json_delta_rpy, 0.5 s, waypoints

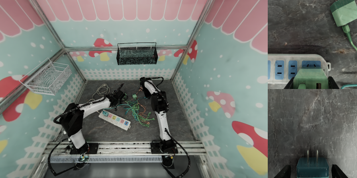R 476 -238 27, 5 -30 -95, -98 -19 0, 57. L 362 82 65, 47 6 -88, 12 -99 0, 40. Camera -58 -76 795, 63 0 -77, -1 -100 0

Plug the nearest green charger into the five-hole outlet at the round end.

{"right": {"position": {"x": 0.2, "y": 0.1, "z": -5.6}, "rotation": {"roll": -0.1, "pitch": 0.0, "yaw": -0.2}, "grip": 0.62}, "left": {"position": {"x": -0.3, "y": 0.2, "z": 0.0}, "rotation": {"roll": 0.0, "pitch": 0.1, "yaw": 0.1}, "grip": 0.00}}
